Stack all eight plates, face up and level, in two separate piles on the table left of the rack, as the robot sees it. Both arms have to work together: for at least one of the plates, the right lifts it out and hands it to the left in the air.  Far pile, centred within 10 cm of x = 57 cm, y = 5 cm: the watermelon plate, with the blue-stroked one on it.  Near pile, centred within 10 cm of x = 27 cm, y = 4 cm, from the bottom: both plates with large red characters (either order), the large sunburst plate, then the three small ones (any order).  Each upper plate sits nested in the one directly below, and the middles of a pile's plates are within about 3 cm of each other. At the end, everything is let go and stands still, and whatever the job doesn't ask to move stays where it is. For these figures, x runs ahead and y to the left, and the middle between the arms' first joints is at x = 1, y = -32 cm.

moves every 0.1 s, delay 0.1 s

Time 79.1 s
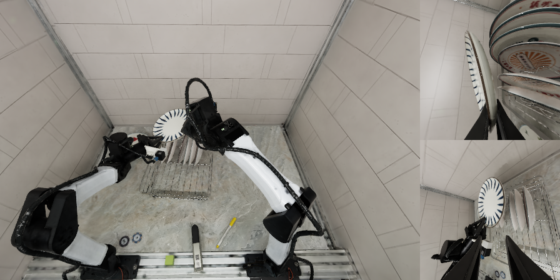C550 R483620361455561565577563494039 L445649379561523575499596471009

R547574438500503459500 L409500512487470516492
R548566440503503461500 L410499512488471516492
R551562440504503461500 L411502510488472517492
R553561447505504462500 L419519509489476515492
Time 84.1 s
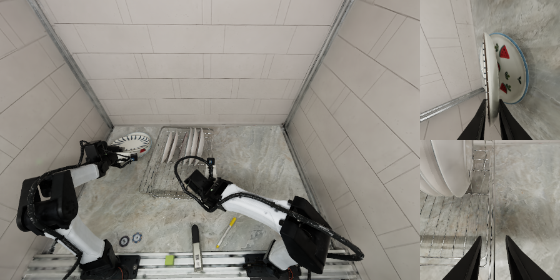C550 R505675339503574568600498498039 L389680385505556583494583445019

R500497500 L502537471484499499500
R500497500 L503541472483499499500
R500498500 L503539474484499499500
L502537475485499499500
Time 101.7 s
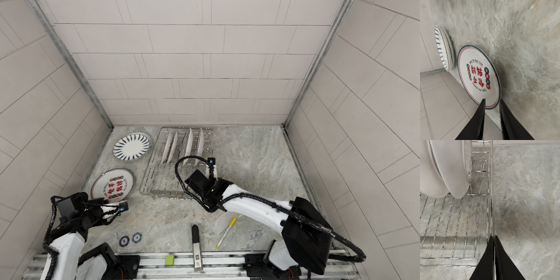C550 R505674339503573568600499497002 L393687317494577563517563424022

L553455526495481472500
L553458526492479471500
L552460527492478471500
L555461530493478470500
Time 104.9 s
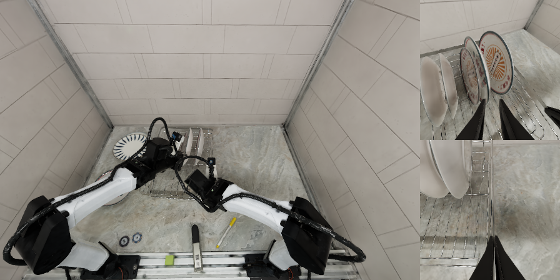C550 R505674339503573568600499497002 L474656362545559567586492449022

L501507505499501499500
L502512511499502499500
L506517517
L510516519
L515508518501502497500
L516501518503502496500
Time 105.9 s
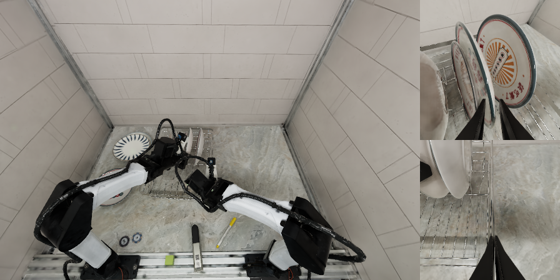C550 R505674339503573568600499497002 L477666369546561565585490448022

L503493504
L503494503
L502495503
L501497502
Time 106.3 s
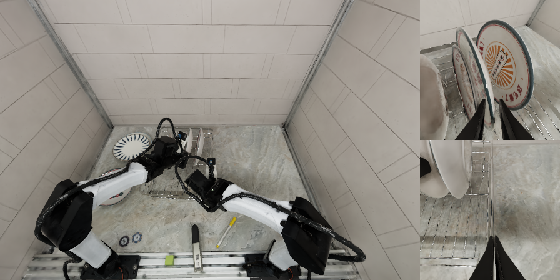C550 R505674339503573568600499497002 L477665370547559566585491448022

hold
hold
hold
hold
L499500499500500499478
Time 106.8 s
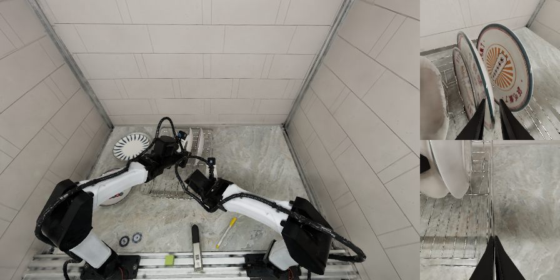C550 R505674339503573568600499497002 L477664370547559566585491448022

L499500499500500498478
L499500499500500498492
L499500499500500497495
L496498499500500494495
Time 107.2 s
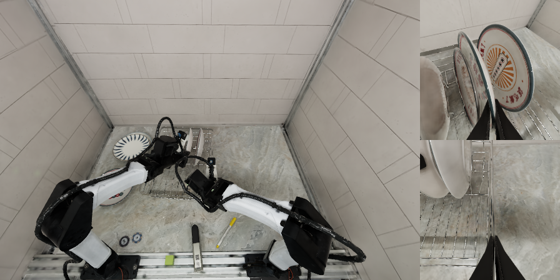C550 R505674339503573568600499497002 L477664370547559566585491448006

L493496499500500491495
L491494499500500489495
L490492499499500487495
L493482498500500488495
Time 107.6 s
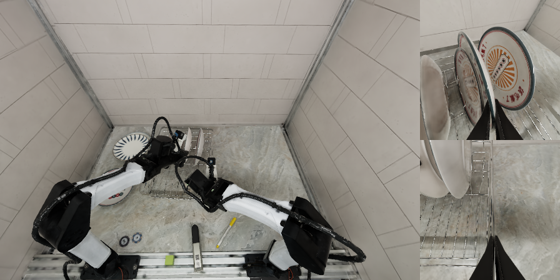C550 R505674339503573568600499497002 L476663370550557566584487448006

L497473498500500489495
L502460497501499492495
L507446497501499493495
L512430493505499494495
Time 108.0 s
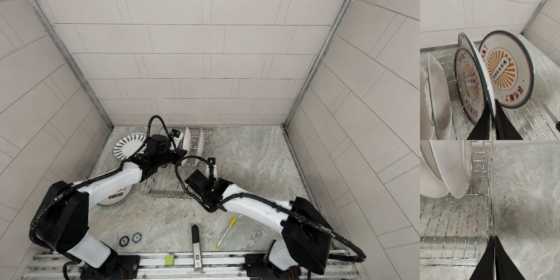C550 R505674339503573568600499497002 L474662371553556563583478449005

L517416490510500494495
L518409476522500493495
L520405463531502493496
L519405453537502492496
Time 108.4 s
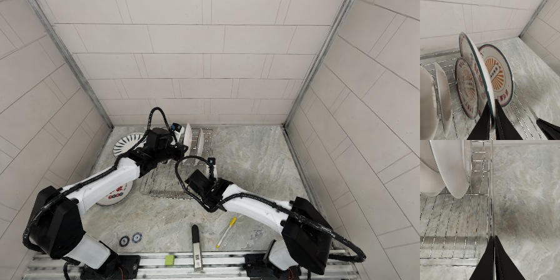C550 R505674339503573568600499497002 L477650367553555565584479449005

L515408452541502492495
L501414452539501495495
L484417452536498497496
L460423449529497502496
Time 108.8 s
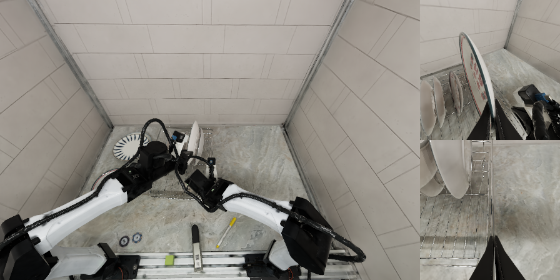C550 R505674339503573568600499497002 L484635349560538570578493438005

L442430447523496505496
L427459453516497514496
L421492460509498523496
L422530476502499532496
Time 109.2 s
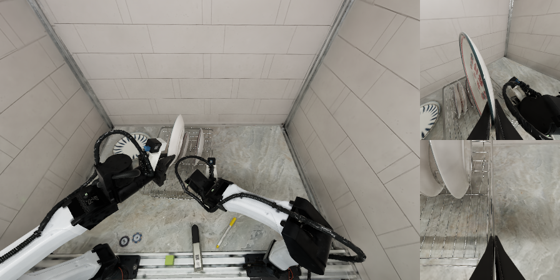C550 R505674339503573568600499497002 L468617333558526577578509438005

L429556485497501538496
L436567488496505540496
L439564487496508539496
L441554486500511538496
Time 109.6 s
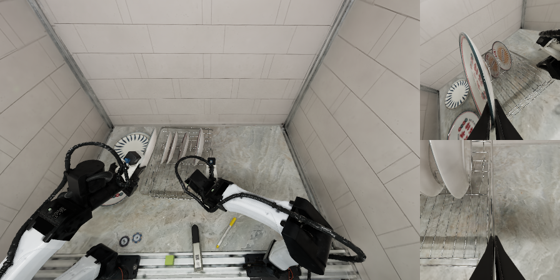C550 R505674339503573568600499497002 L440634330538549578575532443005

L443545488503513537496
L445543490504515537496
L446544492504516538496
L446545494504516539496
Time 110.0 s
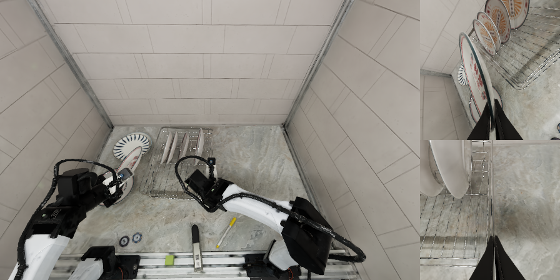C550 R505674339503573568600499497002 L419651327521565573562549439005

L445544497504516539496
L446539501506516539496
L446533508507516538496
L457520513509516533496
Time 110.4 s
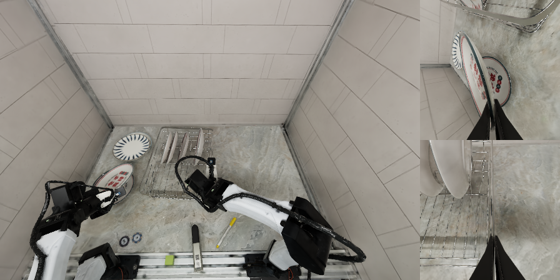C550 R505674339503573568600499497002 L399672321501575566540560431005

L466509515510515528496
L481495517511512520496
L491485517512509514496
L498483516511507508496
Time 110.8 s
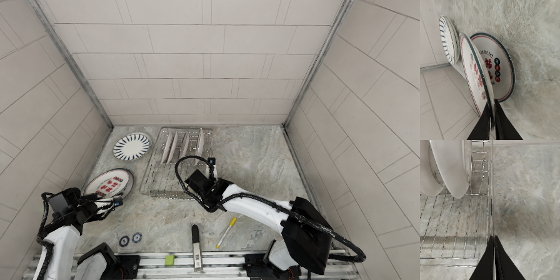C550 R505674339503573568600499497002 L386683321489575565516566427005

L500486512509505505496
L502488510508504503496
L503490509507504502496
L503490508507503501496
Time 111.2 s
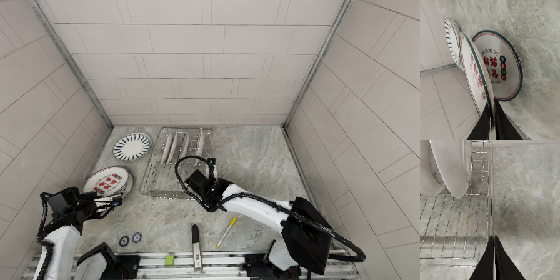C550 R505674339503573568600499497002 L385681323487572568510569429005

L502492506505502500496
L502494504504502500496
L501498502
hold
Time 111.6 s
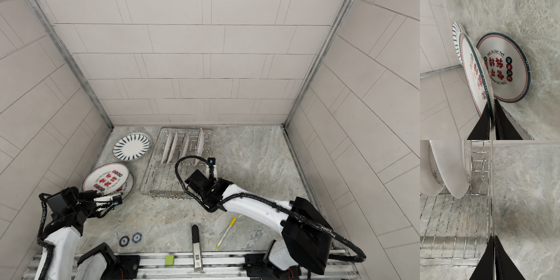C550 R505674339503573568600499497002 L386679325488568572508573432005

hold
hold
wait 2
L500511499
L501521499501500500496
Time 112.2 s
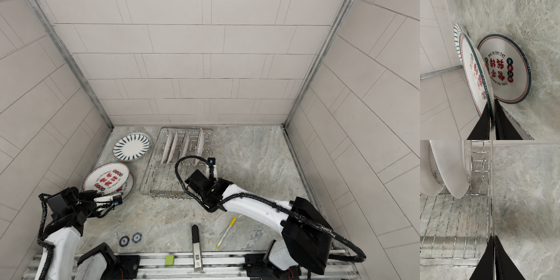C550 R505674339503573568600499497002 L386679325489568573507574433005

L501529499502501500496
L500531500503501500496
L498521504504501500496
L495511506505500502496
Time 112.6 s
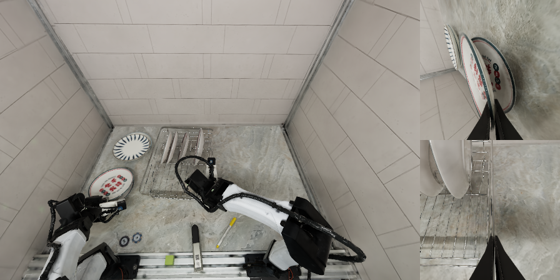C550 R505674339503573568600499497002 L388689323491568572508573432005

L495502506503500502496
L496501503
L497502502500500500514
L498504501499500500514
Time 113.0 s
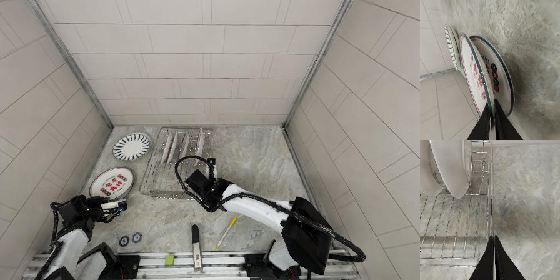C550 R505674339503573568600499497002 L387691324490566575507575434005

L498504500498500500511
L499507497495499499500
L501508490492498498500
L501508484490497497500
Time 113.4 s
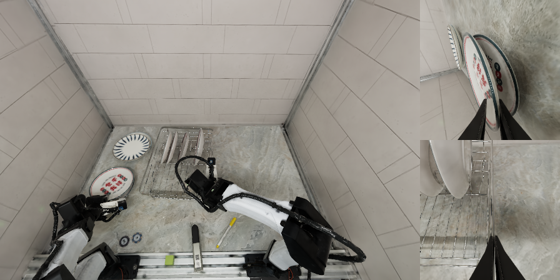C550 R505674339503573568600499497002 L386690326490564576505577436018

L502505476489495497500
L502503470487494497500
L502499470487494497500
L501498472486494496500
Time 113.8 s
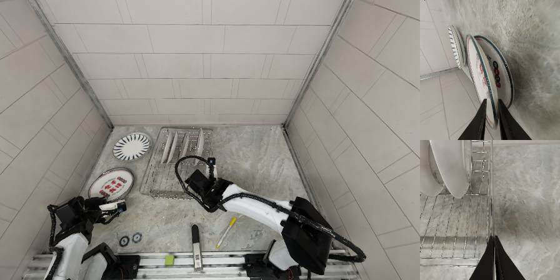C550 R505674339503573568600499497002 L387687322489564576505576436018

L502504477486495495500
L502511480487495495500
L502515483488496495500
L501514485489496496500
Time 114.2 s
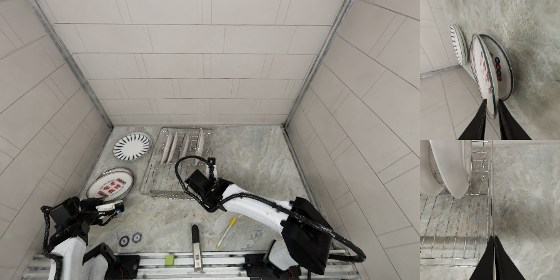C550 R505674339503573568600499497002 L387684320488566574506575434018

L500512486490496497500
L500512487490496497500
L500510488491496497500
L501509490493497497500
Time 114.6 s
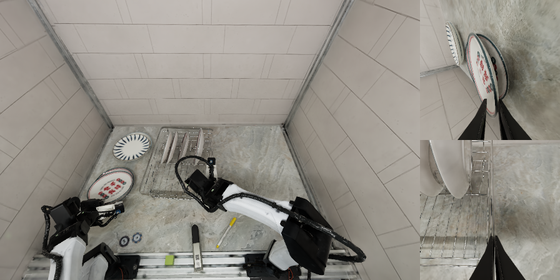C550 R505674339503573568600499497002 L387685318487569571508573432018

L501508492495498497500
L502506495496499498500
L502504497
hold
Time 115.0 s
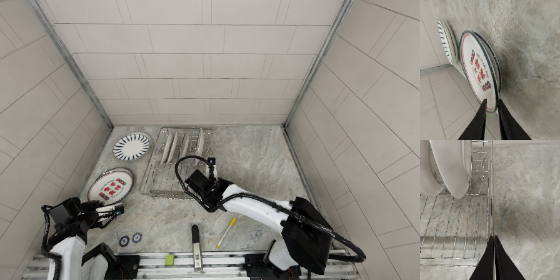C550 R505674339503573568600499497002 L387687316486573567511569428018

hold
L500499502
L500498502
L500498502
L500498502
L500499502
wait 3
L507492504501498495510
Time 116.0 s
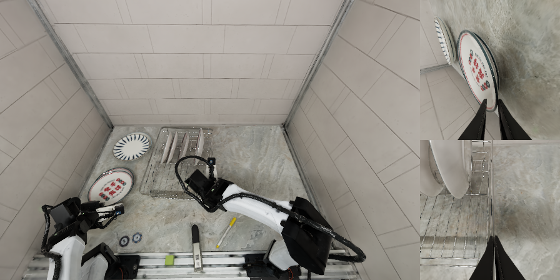C550 R505674339503573568600499497002 L387687315487574566512568427018

L514485508500497490510
L527472513499493480506
L536465514497489471500
L545463514494485464500
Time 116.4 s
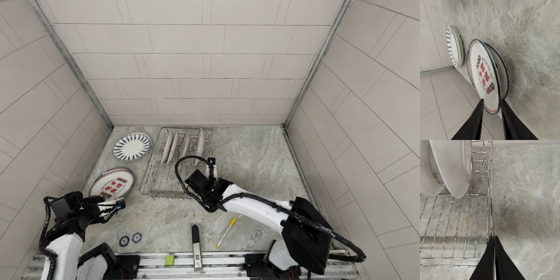C550 R505674339503573568600499497002 L392680320494573568518568429027

L548462513492482461500
L557470513489481458500
L563478512487480458500
L570487515486481461500
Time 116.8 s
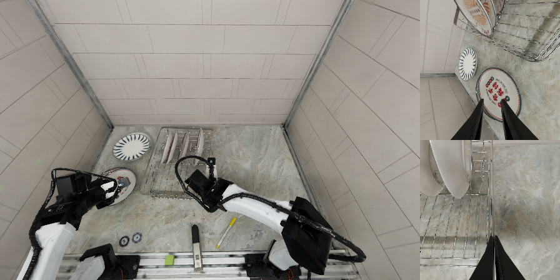C550 R505674339503573568600499497002 L410663329515571569545557431027

L571491519487480465500
L570493526489480470500
L568491533492479473500
L567487539495479475500
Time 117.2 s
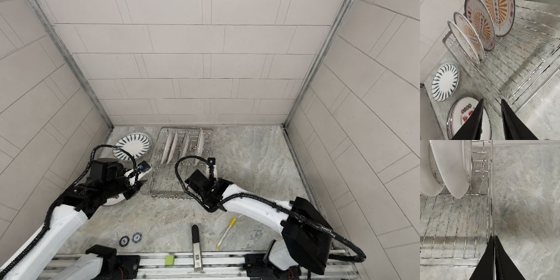C550 R505674339503573568600499497002 L434660334533573560562531428027

L568482542498479475500
L569481543500480475500
L570481543500481475500
L567484544500482476500
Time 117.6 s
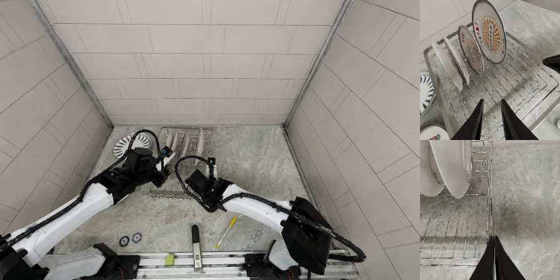C550 R505674339503573568600499497002 L460658344542569559575510435027

L564487546500484478500
L544496541501487484500
L527503536502490490500
L509503523503492495500
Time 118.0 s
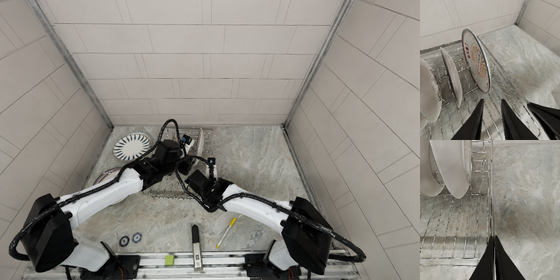C550 R505674339503573568600499497002 L484656356549561562582491444027

L501499514503494498500
L497496508503496500500
L495495507503497500500
L495497506503497501500
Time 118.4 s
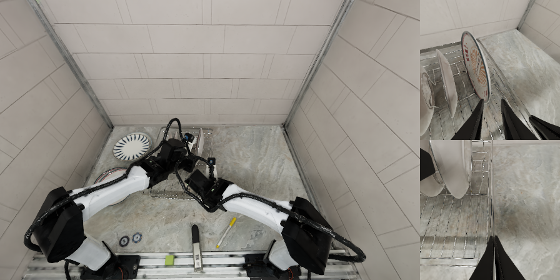C550 R505674339503573568600499497002 L487657360549559564584487447027

L495499505502497501500
L496500503502498502500
L496501502
L498501501
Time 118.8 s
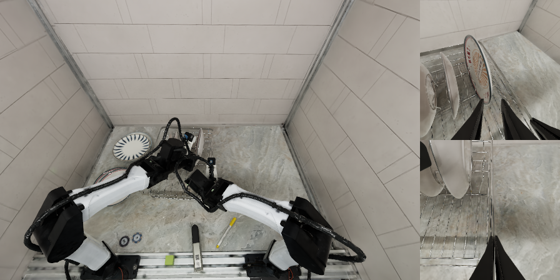C550 R505674339503573568600499497002 L487657361548558566585488449027

L499502500
L499502500
hold
L500502499
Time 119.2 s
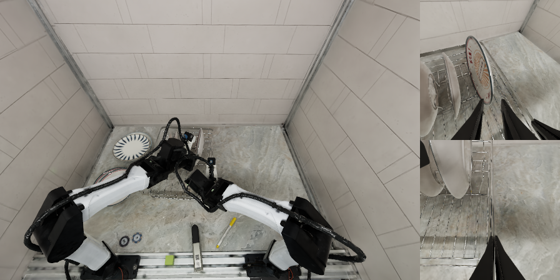C550 R505674339503573568600499497002 L486656362547557567585489449027

L500502499
L500502499
L500502499
L500502499
L500502499
L503507505499501499500
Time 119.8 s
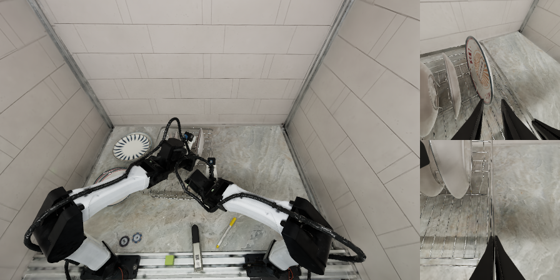C550 R505674339503573568600499497002 L486656362547557567585489449027

L506511510499501497500
L510516516
L512517519
L514511519
L515502519501501497500
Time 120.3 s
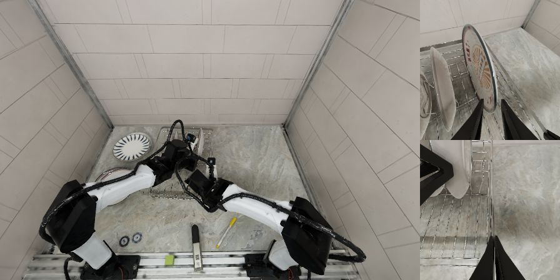C550 R505674339503573568600499497002 L488664365546560566586489449027

L511493515502501496500
L507491510502501496500
L504492505502500497500
L503494504
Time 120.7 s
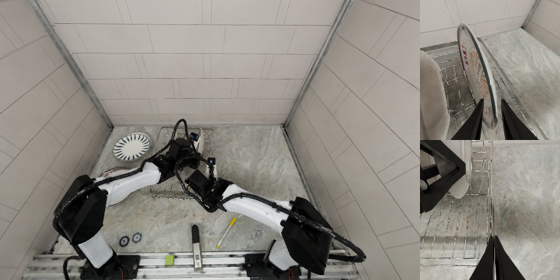C550 R505674339503573568600499497002 L491665369547559566585489449027

L502494504
L502495503
L502496503
L502496503
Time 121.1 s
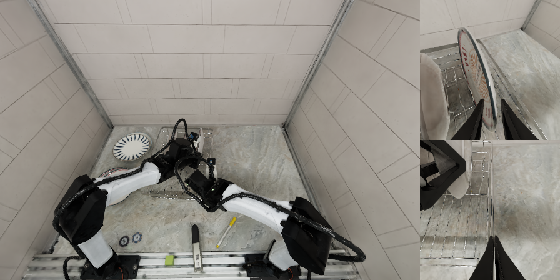C550 R505674339503573568600499497002 L491665369548558566585488449027

L501498502
hold
hold
hold
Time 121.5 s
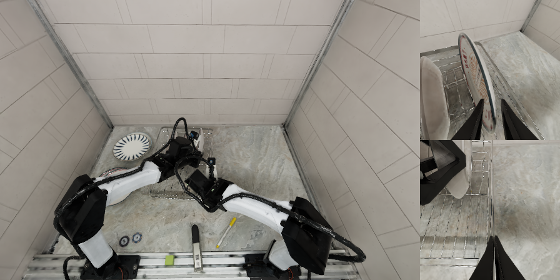C550 R505674339503573568600499497002 L491663370548557567585488449027

hold
L500501499499500499472
L500500498499500498472
L499500499499500498490
L499500499499500498495
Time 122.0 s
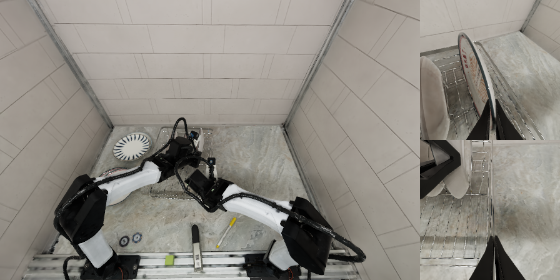C550 R505674339503573568600499497002 L491663370549557567585488449006

L496498499499500494495
L493495499499500491495
L491492498499501489495
L490489498499501488495
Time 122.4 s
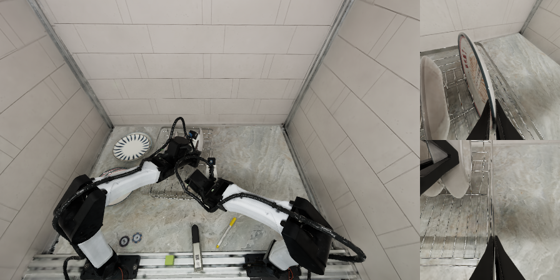C550 R505674339503573568600499497002 L490663370550555566585484449006

L495477497500501489495
L500465497500500491495
L505451495501500493495
L508436495502501495495
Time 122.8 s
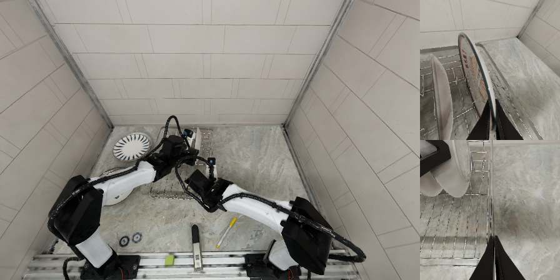C550 R505674339503573568600499497002 L488661371554554565584476451006

L508420486511501495495
L507407478519502494495
L503402463530502493495
L500398454537502493495
